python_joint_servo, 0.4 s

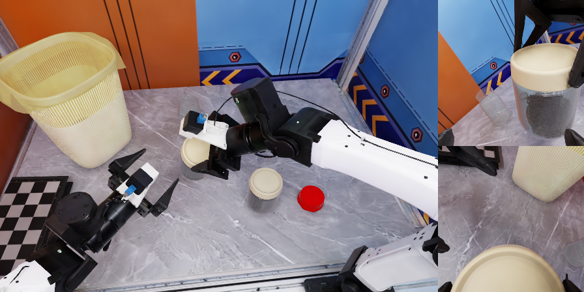R joints 42 81 68 -26 -21 -34, 268 11 235, 32 75 -59, 95 -20 26, 84. L joints -38 46 11 35 2 26, 242 104 216, 76 -65 0, -58 -68 -45, 92. Camera -108 13 714, 62 -7 -78, -11 -99 1
right.servo_j([0.725, 1.417, 1.185, -0.450, -0.370, -0.598])
right.gripper.move(0.084)
left.servo_j([-0.663, 0.803, 0.198, 0.608, 0.028, 0.461])
left.gripper.move(0.092)

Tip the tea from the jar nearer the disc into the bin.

right.servo_j([0.727, 1.369, 1.209, -0.400, -0.397, -0.609])
right.gripper.move(0.044)
left.servo_j([-0.742, 1.021, 0.278, 0.758, 0.017, 0.464])
left.gripper.move(0.093)
